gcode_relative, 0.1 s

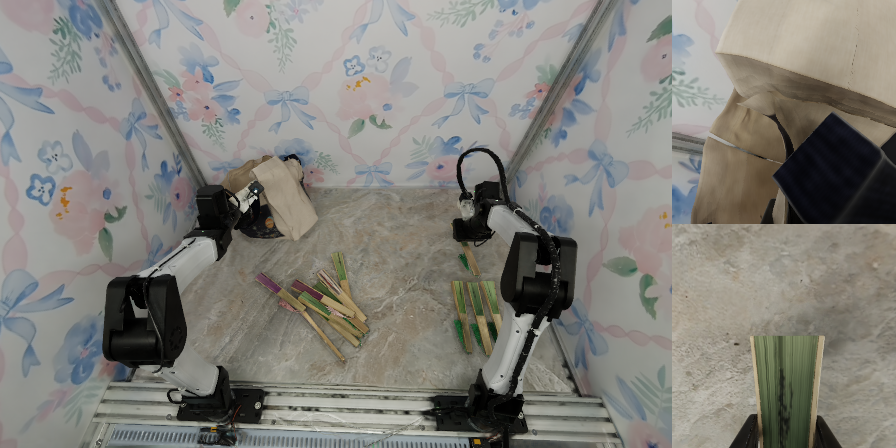R 485 -360 63, 38 3 -92, 5 -100 -1, 30. L 500 328 214, 92 6 -39, -27 -62 -74, 6. Camera -94 2 850, 62 4 -78, 3 -100 -3

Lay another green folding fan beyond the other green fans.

T1 G91 G1 X6.1 Y-18.9 Z-4.5 A0.0 B-0.8 C-1.4 S12.1
T2 G91 G1 X0.0 Y0.0 Z0.0 A0.0 B0.0 C0.0 S0.0
